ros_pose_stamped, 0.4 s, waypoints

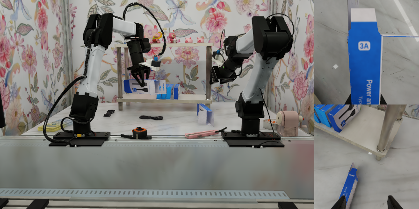R 311 -228 173, 74 31 -60, 38 -92 0, 50. L 303 102 167, -10 -23 -97, -83 56 -5, 22. Camera -1071 -17 333, 98 4 -19, 4 -100 -1
right_pose: {position: {x: 0.3114, y: -0.2280, z: 0.1731}, orientation: {x: -0.876, y: -0.174, z: -0.441, w: 0.087}}
right_gripper: {position: 0.0495}
left_pose: {position: {x: 0.3034, y: 0.1018, z: 0.1670}, orientation: {x: 0.462, y: -0.878, z: 0.078, w: 0.099}}
left_gripper: {position: 0.0216}

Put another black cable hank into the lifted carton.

right_pose: {position: {x: 0.2987, y: -0.1002, z: 0.1489}, orientation: {x: -0.814, y: -0.415, z: -0.362, w: 0.184}}
right_gripper: {position: 0.0569}
left_pose: {position: {x: 0.3157, y: 0.2411, z: 0.1847}, orientation: {x: 0.589, y: -0.793, z: 0.113, w: 0.103}}
left_gripper: {position: 0.0202}
